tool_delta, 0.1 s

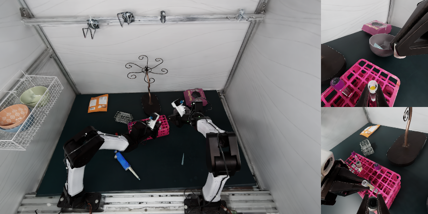R 44 731 529, -84 40 37, 51 36 78, 14. L -19 782 520, 63 32 71, 74 0 -67, 11. Camera 876, -1 77 64, 100 1 0

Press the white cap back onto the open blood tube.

R495486521510499502486 L490501497500499500489
